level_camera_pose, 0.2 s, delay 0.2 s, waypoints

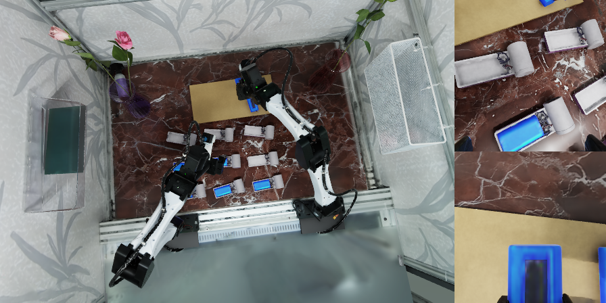R 63 1026 440, -31 84 44, 94 19 29, 37. L -52 957 145, 41 75 51, 90 -26 -34, 86. Camera 1103, 0 99 16, 100 0 0
R516756360469584544594519529037 L487739286541575551590474466086

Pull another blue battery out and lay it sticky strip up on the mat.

R519769363485586549596501528000 L485747278520590539598484487086
